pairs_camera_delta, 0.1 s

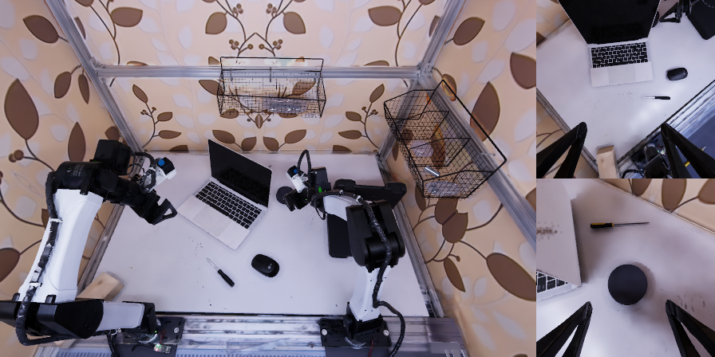R 98 59 1009, -45 -1 89, 79 -48 39, 92. L -294 69 714, 31 30 90, 75 50 -43, 93. Camera 888, -1 -63 -77

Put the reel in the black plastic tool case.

R: position x=-4 y=+1 z=+9 rotation rx=+0.0 ry=+0.0 rz=-0.1 grip=+1 | L: position x=+0 y=+0 z=+0 rotation rx=-0.1 ry=+0.1 rz=+0.0
